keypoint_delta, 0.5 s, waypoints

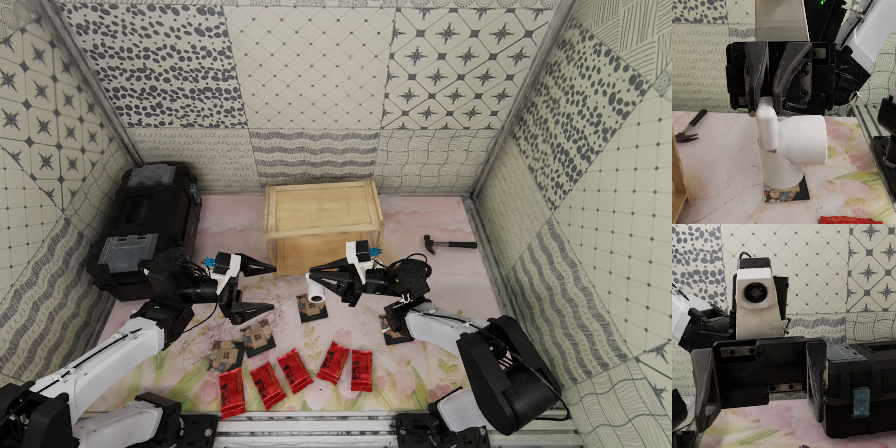R -29 593 345, -98 -18 2, 1 4 100, 12. L -129 618 327, 100 2 6, 6 0 -100, 86. Camera 882, 1 78 63, 100 -2 0

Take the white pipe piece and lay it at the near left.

R495485496504483501503480488 L508496502496495493505499485
